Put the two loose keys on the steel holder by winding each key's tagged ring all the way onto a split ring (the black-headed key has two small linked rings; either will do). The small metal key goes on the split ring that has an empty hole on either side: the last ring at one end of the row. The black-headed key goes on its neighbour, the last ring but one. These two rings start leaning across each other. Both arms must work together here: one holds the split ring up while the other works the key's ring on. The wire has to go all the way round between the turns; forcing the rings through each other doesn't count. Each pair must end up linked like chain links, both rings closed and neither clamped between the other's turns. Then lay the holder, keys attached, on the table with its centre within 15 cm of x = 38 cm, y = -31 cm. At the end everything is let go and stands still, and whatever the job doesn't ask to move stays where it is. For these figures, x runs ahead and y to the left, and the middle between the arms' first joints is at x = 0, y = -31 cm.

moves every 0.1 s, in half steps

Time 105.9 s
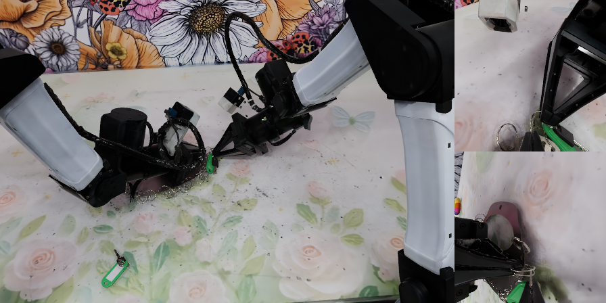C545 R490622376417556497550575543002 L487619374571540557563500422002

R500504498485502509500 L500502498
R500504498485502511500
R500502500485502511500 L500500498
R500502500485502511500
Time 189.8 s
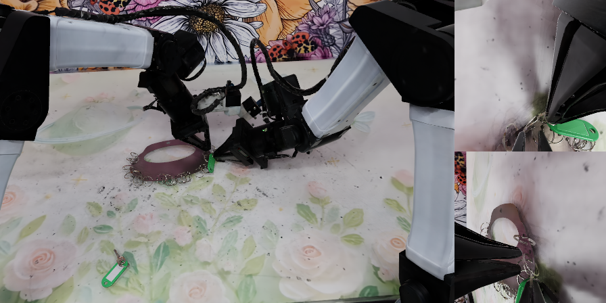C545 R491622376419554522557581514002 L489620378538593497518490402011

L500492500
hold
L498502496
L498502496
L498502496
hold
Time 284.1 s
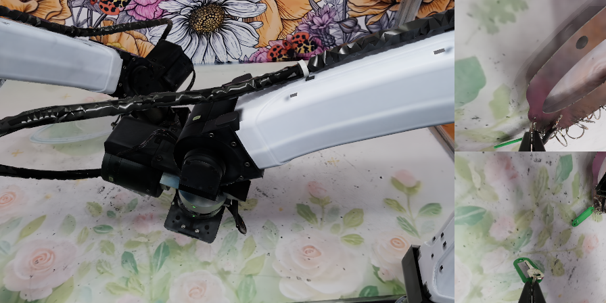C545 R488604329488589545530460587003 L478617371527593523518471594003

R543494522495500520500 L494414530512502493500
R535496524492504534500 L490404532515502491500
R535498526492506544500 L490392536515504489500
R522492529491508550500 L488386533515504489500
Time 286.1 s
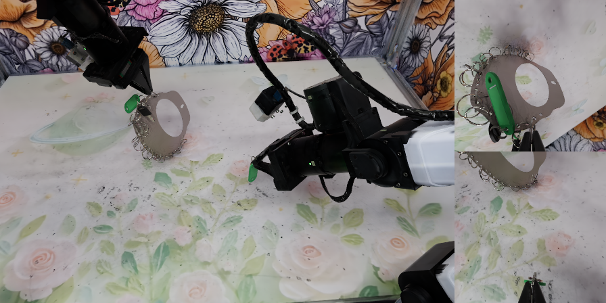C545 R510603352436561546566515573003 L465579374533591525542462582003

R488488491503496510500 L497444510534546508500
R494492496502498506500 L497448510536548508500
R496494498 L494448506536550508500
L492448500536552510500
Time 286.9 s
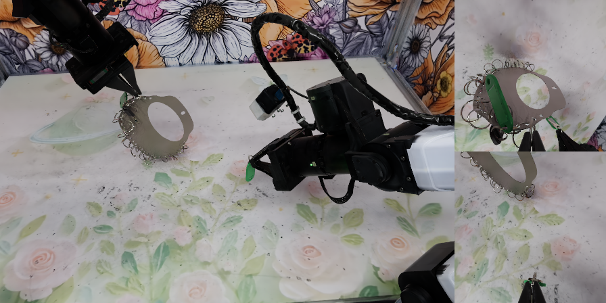C545 R509602351433558546565517574003 L463575368533591525576459549003

L485464483533552512500
L483466483533552512500
L481468481533552512500
L481468479533550512500
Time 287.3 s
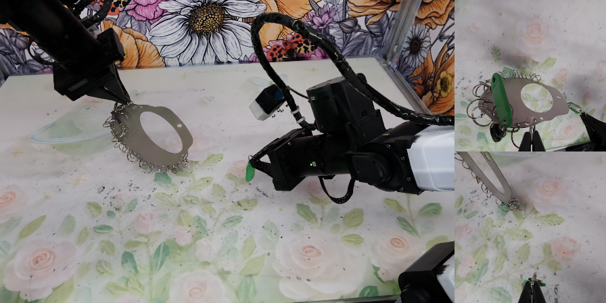C545 R509602351433558546565517574003 L460575361533591524590462522003

L481468479533552512500
L481470479533552512500
L481472479533552512500
L483474479533552512500
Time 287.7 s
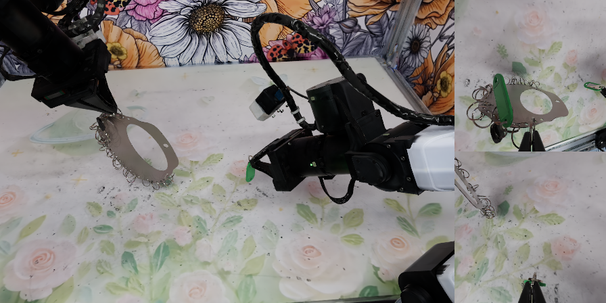C545 R509602351433559545565517574003 L456574354533591524594467497003

L485474481533552512500
L485474485533552512500
L487476489533550512500
L488476491531548512500
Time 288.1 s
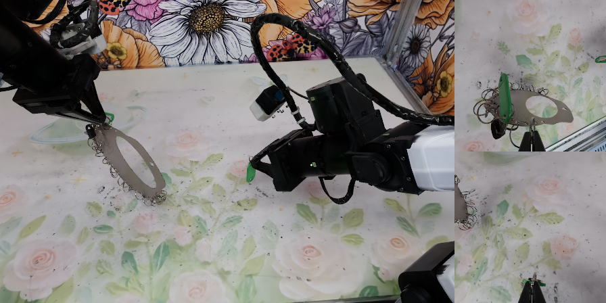C545 R509602351433559546565517574003 L454574348532592524592475471003

L492476500528538508500
L494476504528534508500
L496478506528534508500
L496478506526532507500
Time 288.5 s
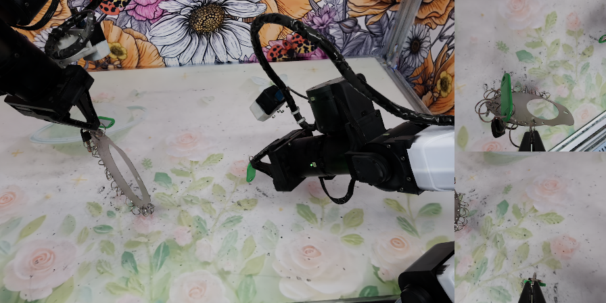C545 R509602351433559546565517574003 L452575345532592524587482455003

L496478506528538508500
L496478508530542510500
L498480508531546512500
L499478512533550512500
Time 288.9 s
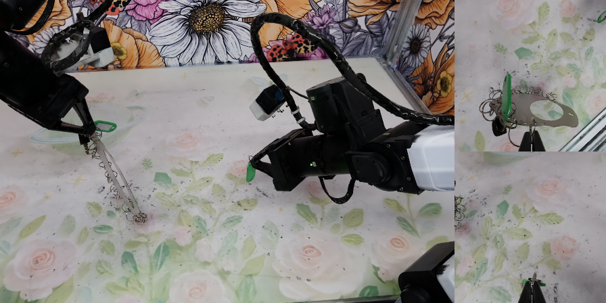C545 R509602351433559546565517574003 L451575342531592524577490437003

L501478516528536508500
L503476518524524503500
L503476520520512499500
L503474520518508497500
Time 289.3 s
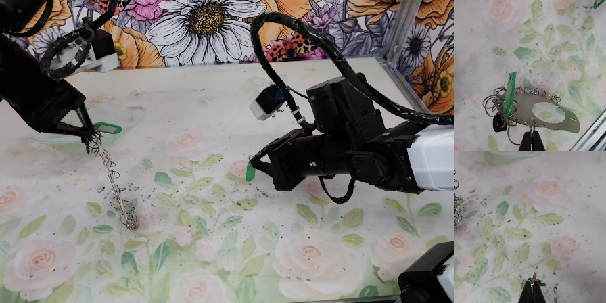C545 R509602351433559546565517574002 L451576342531592524569495428003

L505474520516504497500
L505474520516502495500
L505474520514502495500
L505476520512500495500
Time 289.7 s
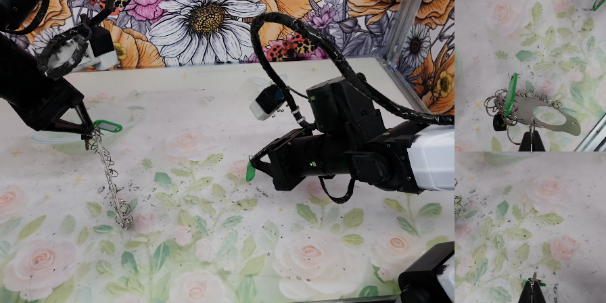C545 R509602351433559546565517574002 L451575342532591526568497427003

L505482516510500497500
L505486512506500496500
L504492506
L502496502
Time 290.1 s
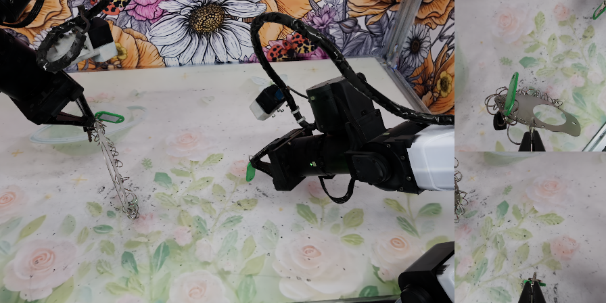C545 R509602351433559546565517574002 L451573344533590530568499427003

hold
hold
hold
hold
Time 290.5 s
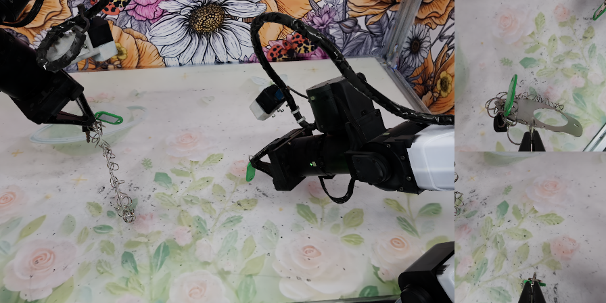C545 R509602351433559546565517574002 L451573345533590530568499427003

hold
hold
hold
hold
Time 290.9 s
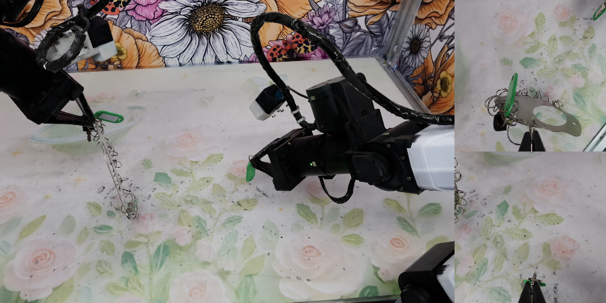C545 R509602351433559546565517574002 L451573345533590530568499427003

hold
hold
hold
hold
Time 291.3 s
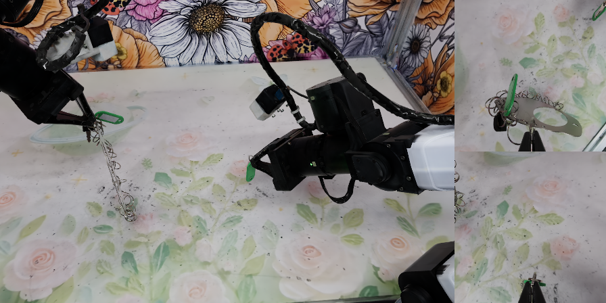C545 R509602351433559546565517574002 L451573344533590530568499427003

hold
hold
hold
hold
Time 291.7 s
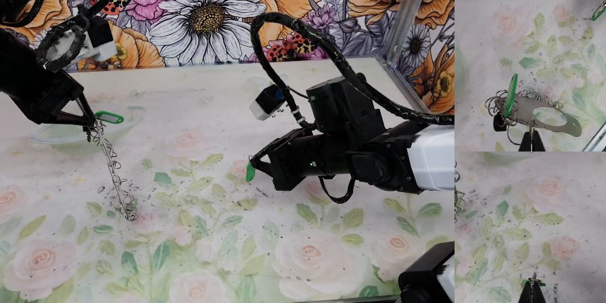C545 R509602351433559546565517574002 L451573344533589530568499427003

hold
hold
hold
hold
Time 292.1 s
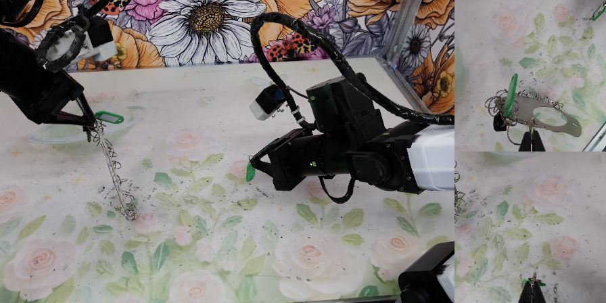C545 R509602351433559546565517574002 L451573344533589530568499427003

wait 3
L494508494
L491514487
L487520481
L487524477
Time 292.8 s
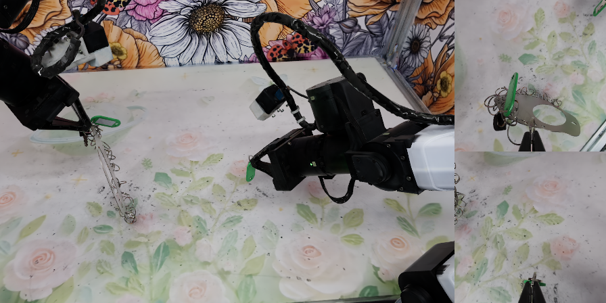C545 R509602351433559546565517574002 L450574342533590529569498428003

L506520498500504502500
L527516517500508504500
L544514532498512506500
L552510541498512506500
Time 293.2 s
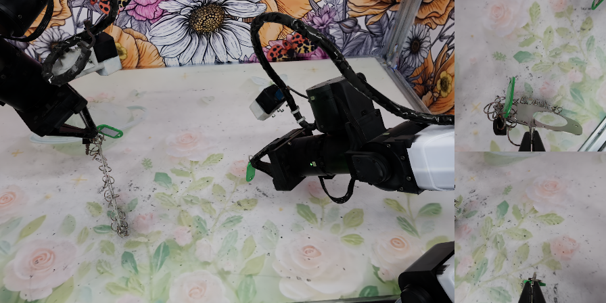C545 R509602351433559546565517574002 L453577343532591525566497425003

L555510549500510506500
L557514551502510508500
L559524551499510510500
L559530551497508512500
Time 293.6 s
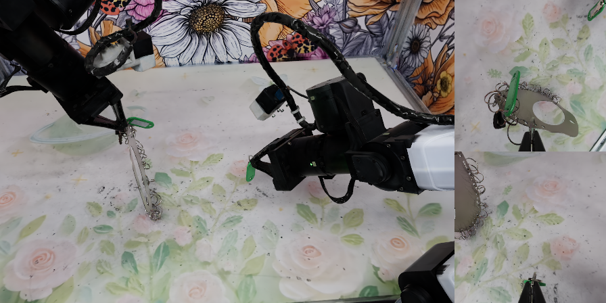C545 R509602351433559546565517574002 L462579349531593520561497421003

L557536549495508514500
L555540549495508516500
L554546545493510518500
L548556539491510522500
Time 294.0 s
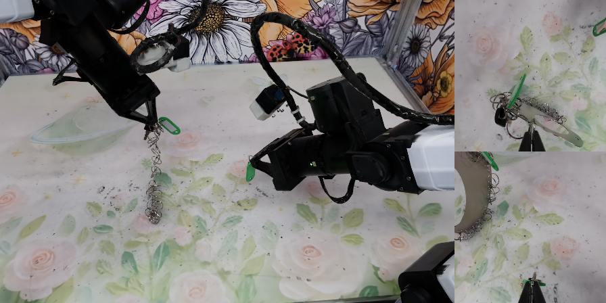C545 R509602351433559546565517574002 L471585358527595516557498418003

L542564530489512523500
L535570522487512525500
L529574516484512527500
L523578513484512529500
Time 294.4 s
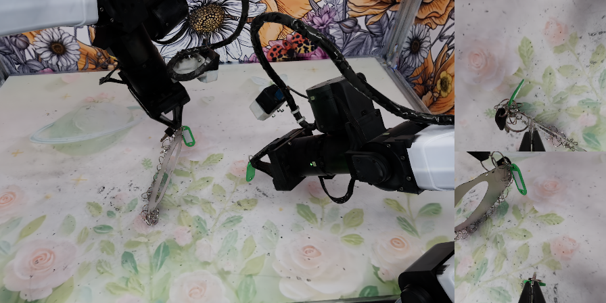C545 R509602351433559546565517574002 L479593364521597511553498416003

L520576509484512529500
L514576505484510529500
L510574501484510529500
L506574498484510529500
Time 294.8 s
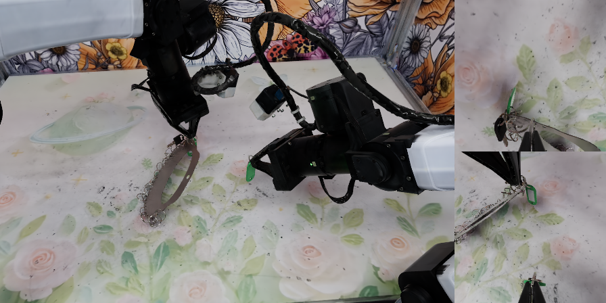C545 R509602351433559546565517574002 L484603367513599505550498414003

L502572494486510529500
L497570490486508529500
L493566486486508527500
L491560487486508527500
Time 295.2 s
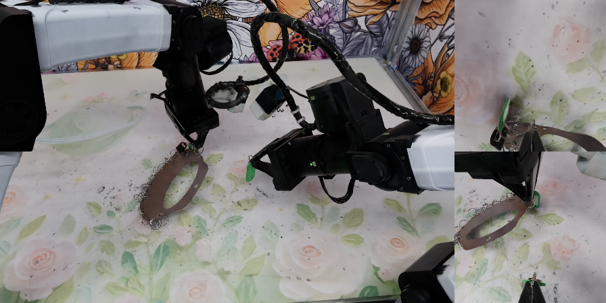C545 R509602351433559546565517574002 L486611369505600501548498412003

L489552485489506523500
L487546485489506523500
L485542481489506521500
L487540483489504521500
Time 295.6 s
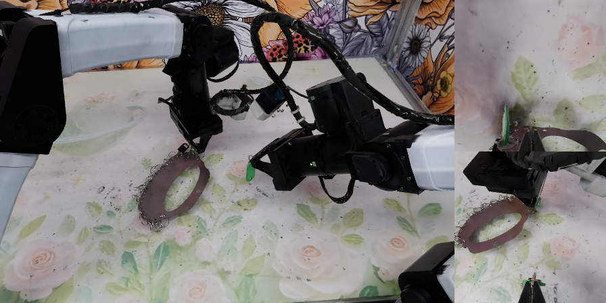C545 R509602351433559546565517574002 L487614369501600499548498412003

L487542481489504519500
L487542481489504521500
L485542479489504521500
L485536479489504519500
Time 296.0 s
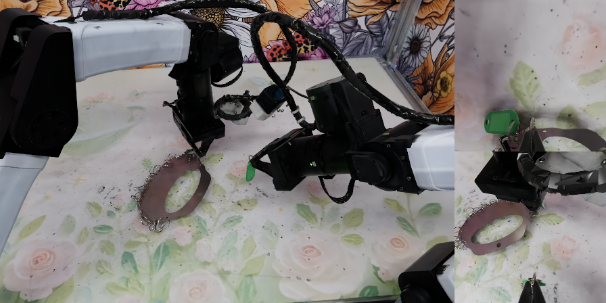C545 R509602351433559546565517574002 L487617369498600497547498412003

L483532479491504518500
L483526479491502516500
L485524479491502516500
L485524479491502516500
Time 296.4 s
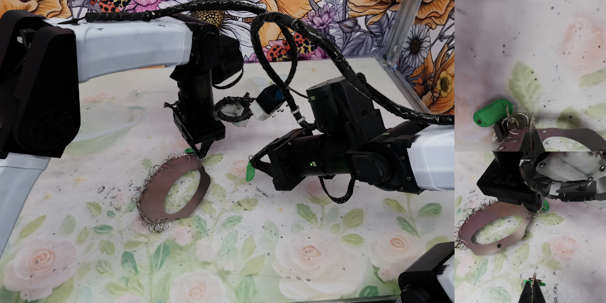C545 R509602351433559546565517574002 L487618369497600497547499412003

L485524479491504516500
L485522481493502514500
L489514485493502510500
L492506494
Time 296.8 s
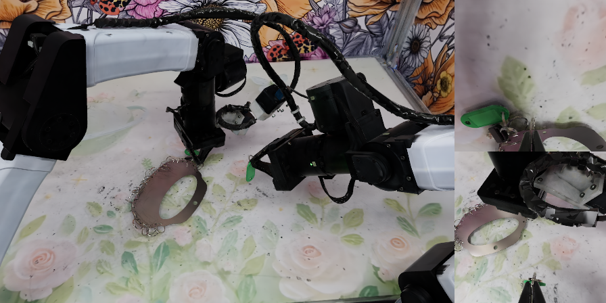C545 R509602351433559546565517574002 L485620367492599494546498411003

L494504496
L498504500
L500502500
hold
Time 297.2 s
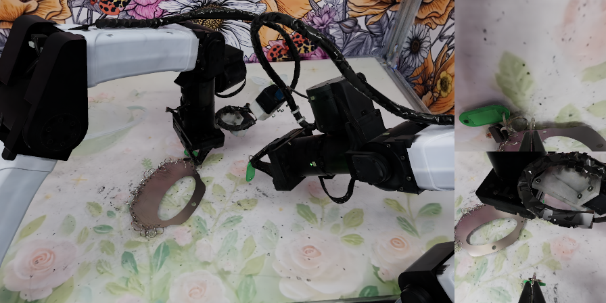C545 R509602351433559546565517574002 L485621367491599493546498411003

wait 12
L500502500502500500504
hold
L500504500
L500506500
L500506500
L500506500
L500506500
L500506500
L500506500
L500506500
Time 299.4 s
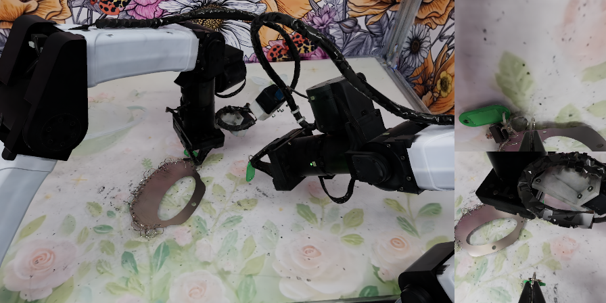C545 R509602351433559546565517574002 L485621367491599493546498411003

L500506500
L500506500
L500506500
L500506500
L500506500
L500506500
L500506500
L500506500500500498514
L500506500500500498509
hold
L504492506
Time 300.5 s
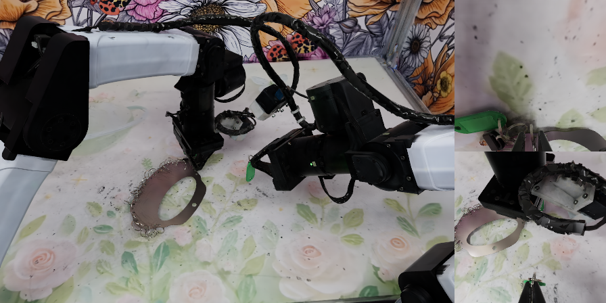C545 R509602351433559546565517574002 L484623366490599493546498411012

L504488504
L502488504
L504488502
L502486502509500486500
L502484502516500473500
